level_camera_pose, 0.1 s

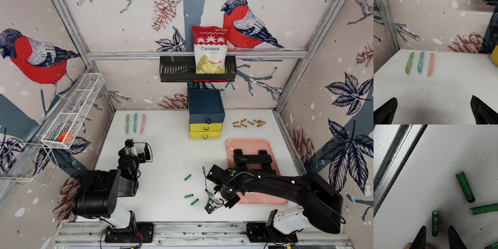R 160 841 240, -7 100 -4, -59 -1 80, 30. L -266 760 487, -6 18 98, 100 -2 7, 95. Camera 880, -1 77 64, 100 1 0
R540710310493600496441499580030 L434690372494518598600498507095

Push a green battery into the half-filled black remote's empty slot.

R540712310494600495441501581031
